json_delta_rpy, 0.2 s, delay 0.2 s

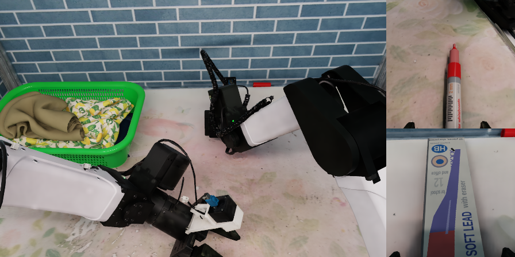R 565 -133 22, 84 -8 -53, -9 -100 0, 79. L 185 -83 53, -31 -81 -50, -93 36 0, 51. Camera -65 -24 571, 74 -2 -67, -6 -100 -4

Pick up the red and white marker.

{"right": {"position": {"x": 1.0, "y": 0.4, "z": 3.5}, "rotation": {"roll": 0.2, "pitch": -0.5, "yaw": -0.1}, "grip": 0.85}}
